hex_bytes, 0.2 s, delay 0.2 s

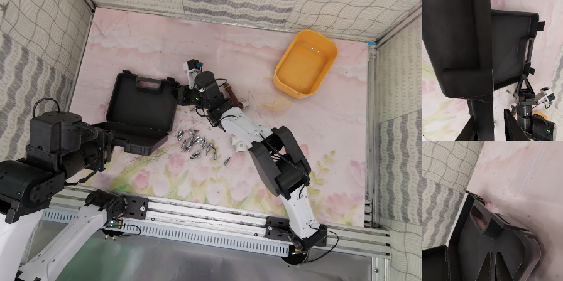R -135 694 299, -83 40 38, 52 79 31, 3. L -269 541 98, 9 88 47, 18 -48 86, 29. Camera 738, 0 99 17, 100 0 0

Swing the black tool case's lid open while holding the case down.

81C7D87EE800800800F8381090984D8688037EAAD7
